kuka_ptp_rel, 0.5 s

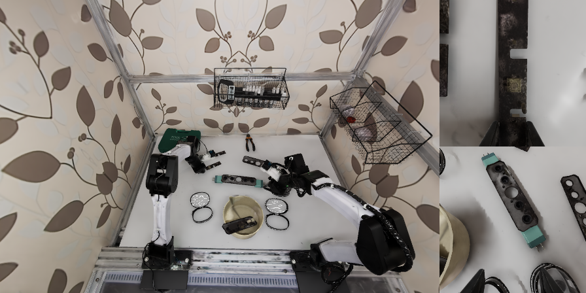R joints 17 77 49 -29 -22 -30, 291 -139 135, 37 53 -77, 81 -58 -1, 50. L joints -9 129 94 -46 13 50, 452 195 17, 14 -26 -96, -87 -50 0, 24. Camera -145 48 887, 66 4 -75, 1 -100 -4

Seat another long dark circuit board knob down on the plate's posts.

R: PTP_REL {A1 -0.27, A2 0.01, A3 -0.14, A4 0.02, A5 -0.03, A6 0.04}
R: GRIP(50.2)
L: PTP_REL {A1 -0.96, A2 -10.80, A3 -12.70, A4 14.59, A5 6.45, A6 9.93}
L: GRIP(19.3)
